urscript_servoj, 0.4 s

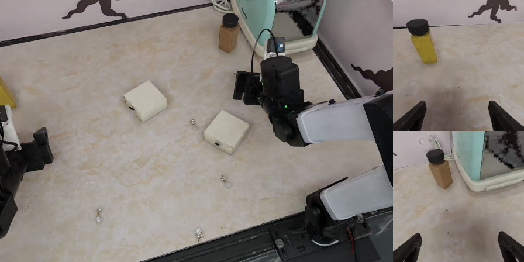R joints 9 78 21 29 17 17, 358 -305 89, 87 -18 -46, -26 -96 -11, 94. L joints -12 84 18 41 -5 -3, 359 242 76, 90 -10 -42, -11 -99 -1, 79. Camera -107 -4 700, 50 -16 -85, -29 -96 0
servoj([0.1632, 1.3609, 0.3604, 0.5052, 0.2980, 0.2886]) # right
rq_move(0) # right
servoj([-0.2133, 1.4606, 0.3133, 0.7092, -0.0884, -0.0498]) # left
rq_move(40) # left

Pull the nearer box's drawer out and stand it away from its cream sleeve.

servoj([0.2249, 1.3079, 0.5229, 0.0584, 0.3606, 0.4994]) # right
servoj([-0.4414, 1.4116, 0.3228, 0.5842, -0.1934, -0.0935]) # left
rq_move(57) # left
